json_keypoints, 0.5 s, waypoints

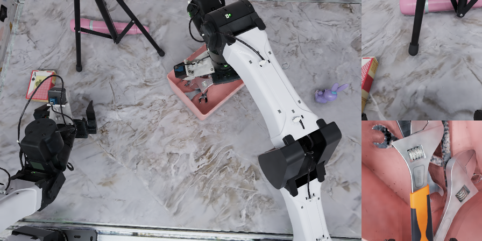R 445 -102 113, 17 -17 -97, 97 22 13, 43. L 350 292 69, 88 9 -46, 4 -99 -13, 93. Camera 138 -12 732, 26 2 -96, 5 -100 -1
{"right": {"points": [424.9, -81.5, 229.3, 414.9, -109.0, 108.8, 475.4, -95.0, 116.9]}, "left": {"points": [243.9, 280.4, 123.6, 352.2, 235.7, 61.2, 347.7, 347.9, 75.8]}}

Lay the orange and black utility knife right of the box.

{"right": {"points": [443.9, -101.3, 184.5, 418.7, -107.5, 63.2, 479.3, -93.5, 65.9]}, "left": {"points": [244.0, 280.4, 123.7, 352.3, 235.8, 61.4, 347.8, 347.9, 76.0]}}
